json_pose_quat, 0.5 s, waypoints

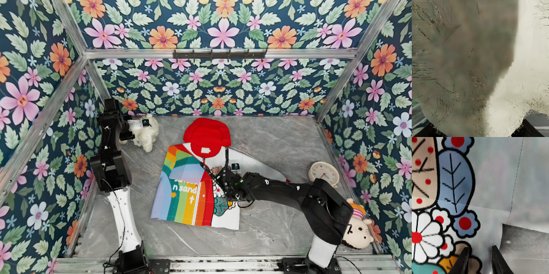R 277 -55 27, 36 -4 -93, 2 -100 5, 27. L 588 440 80, 50 -5 -86, -85 -19 -49, 66. Camera -94 77 902, 61 -1 -79, -1 -100 0
{"right": {"position": [0.277, -0.055, 0.027], "rotation": [0.024, 0.983, 0.013, 0.184], "gripper": 0.027}, "left": {"position": [0.588, 0.440, 0.080], "rotation": [0.148, -0.741, 0.618, -0.216], "gripper": 0.066}}

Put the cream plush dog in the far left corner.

{"right": {"position": [0.275, -0.048, 0.028], "rotation": [0.004, 0.983, 0.015, 0.183], "gripper": 0.000}, "left": {"rotation": [0.144, -0.744, 0.616, -0.213], "gripper": 0.026}}
